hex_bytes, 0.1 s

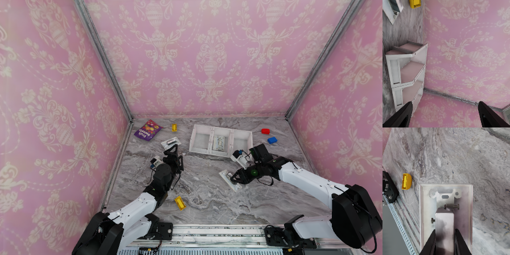R 183 778 344, -67 74 7, 65 53 55, 21. L -86 701 448, 27 11 96, -20 -97 17, 80. Camera 897, -2 76 65, 100 3 0

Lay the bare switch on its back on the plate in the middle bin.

8437EF8028398868BDFFF80080080080080080024A
